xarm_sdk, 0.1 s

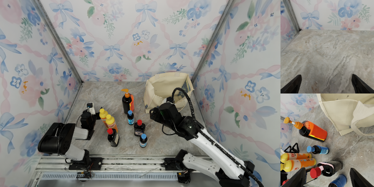R 220 -140 275, 67 34 -66, -7 -86 -51, 74. L 362 311 93, 95 10 -29, 10 -100 -2, 92. Camera -126 -41 889, 63 0 -78, 0 -100 1
right.set_servo_cartesian([220.1, -140.2, 275.2, -142.5, -33.3, -27.6])
right.set_gripper_position(679)
left.set_servo_cartesian([362.3, 310.8, 93.4, -176.5, -73.4, 2.2])
left.set_gripper_position(850)

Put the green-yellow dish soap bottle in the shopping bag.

right.set_servo_cartesian([207.4, -101.7, 276.1, -143.9, -39.7, -14.9])
right.set_gripper_position(692)
left.set_servo_cartesian([362.4, 310.8, 93.6, -176.4, -73.4, 2.2])
